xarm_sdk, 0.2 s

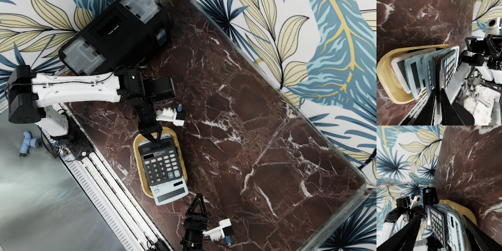R 226 -181 143, 72 62 -31, -18 -27 -95, 74. L 239 51 162, -27 -64 -72, -30 -66 69, 10. Camera 239 -108 923, 14 17 -97, 77 -64 0
right.set_servo_cartesian([225.7, -180.7, 143.4, -108.1, -4.7, -47.7])
right.set_gripper_position(676)
left.set_servo_cartesian([238.9, 50.9, 161.5, 136.2, -0.9, -23.8])
left.set_gripper_position(94)

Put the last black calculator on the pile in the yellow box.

right.set_servo_cartesian([225.5, -180.5, 143.2, -108.1, -4.6, -47.8])
right.set_gripper_position(686)
left.set_servo_cartesian([236.1, 54.0, 154.3, 135.8, -0.5, -24.2])
left.set_gripper_position(189)
